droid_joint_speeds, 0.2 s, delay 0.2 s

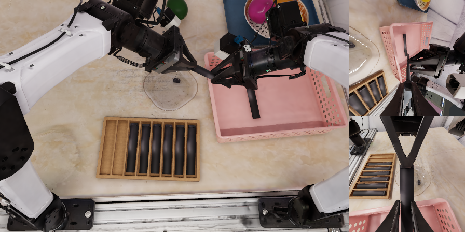R joints 12 100 66 -40 -54 -67, 321 -99 138, 1 82 -57, 100 -4 -3, 20. L joints -32 108 87 -39 44 -44, 326 -29 179, -4 -78 -63, 2 -63 78, 10. Camera -5 16 710, 36 -2 -93, -1 -100 1

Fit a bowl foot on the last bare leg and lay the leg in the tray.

[0.02, -0.01, 0.01, 0.06, -0.08, 0.00, 1.00, 0.00, -0.10, 0.18, -0.29, -0.23, 0.01, 1.00]
